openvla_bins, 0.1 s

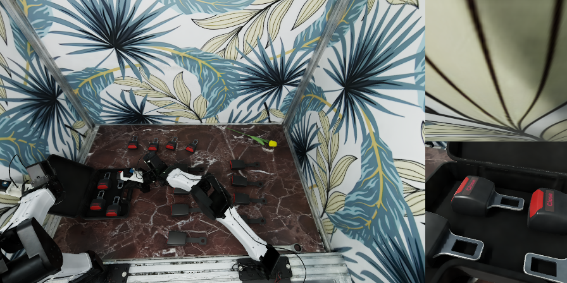R -379 204 888, -91 40 11, -28 -78 56, 0. L -692 219 741, -85 33 40, -3 -80 60, 80. Camera 894, 4 -61 -79

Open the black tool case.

128 128 128 128 128 128 0 128 129 128 127 129 128 255
